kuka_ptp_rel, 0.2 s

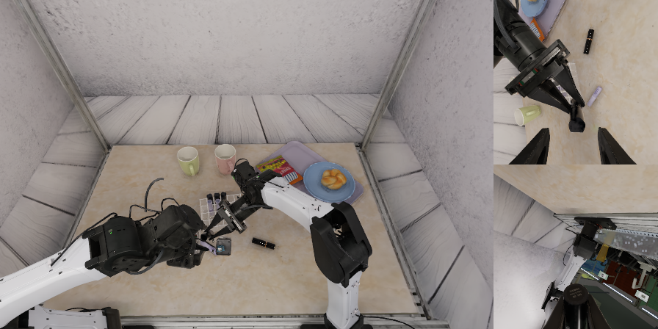R joints 36 109 86 -54 -66 78, 225 44 189, -45 80 -40, -70 -60 -40, 19. L joints -65 70 77 -62 -16 40, 174 54 263, 50 -37 -78, -83 5 -55, 46. Camera -129 -57 884, 66 0 -75, 0 -100 0

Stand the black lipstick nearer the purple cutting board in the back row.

R: PTP_REL {A1 0.09, A2 -0.38, A3 -0.50, A4 0.88, A5 0.32, A6 0.68}
R: GRIP(6.0)
L: GRIP(46.2)
